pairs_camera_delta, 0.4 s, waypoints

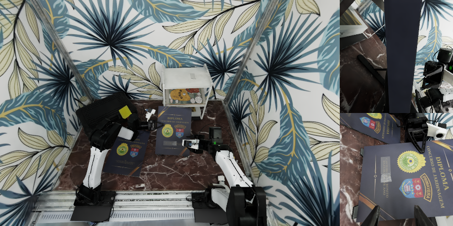R 103 166 827, -71 -2 71, 12 -99 10, 49. L -49 76 935, 100 -5 5, 5 -5 -100, 17. Camera 895, 3 -63 -78

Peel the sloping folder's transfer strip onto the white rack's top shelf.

R: position x=-28 y=+30 z=+25 rotation rx=+3.5 ry=-3.2 rz=-11.1 grip=+1 | L: position x=-3 y=+10 z=-5 rotation rx=+0.6 ry=-2.5 rz=-2.0 grip=-15
